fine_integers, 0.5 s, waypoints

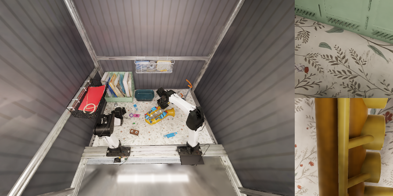R 368 -82 155, 21 11 -97, -80 -55 -24, 31. L 397 372 63, 82 36 -45, 39 -92 -1, 89. Camera -125 54 897, 63 0 -77, -1 -100 -1
36777,-8215,15456,-25932,13788,-2014,3053,39723,37247,6314,-24521,-4912,-15065,8860

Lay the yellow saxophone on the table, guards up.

34671,-8964,11870,-26624,14341,-1100,0,39720,37247,6312,-24522,-4914,-15063,8860
